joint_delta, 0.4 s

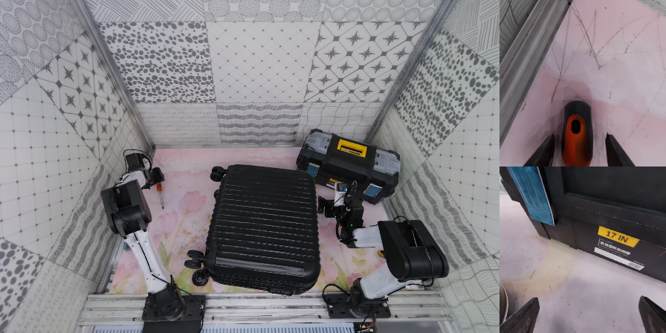R joints 1 91 21 45 0 1, 381 -296 66, 89 1 -46, 1 -100 -1, 92. L joints 22 129 92 -17 12 -4, 524 487 27, 59 2 -81, 33 -92 22, 45. Camera -104 58 895, 62 -1 -78, -1 -100 0

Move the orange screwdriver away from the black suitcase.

L502487507470499502501
